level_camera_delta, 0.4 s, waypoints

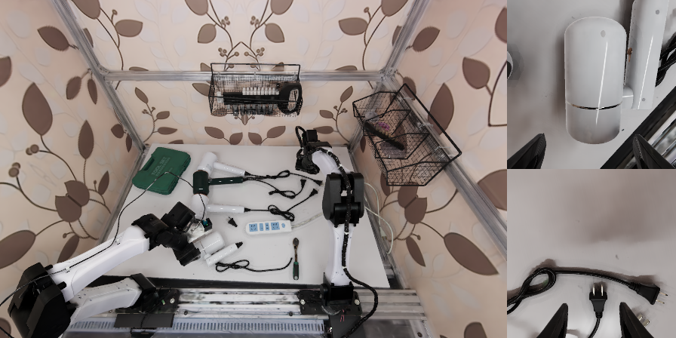R 232 795 643, 6 92 38, 96 5 -27, 47. L -228 795 283, 21 97 12, 56 -1 -83, 82. Camera 878, -1 78 63, 100 1 0

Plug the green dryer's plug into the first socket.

R505524497492495499501 L486475491497499505501
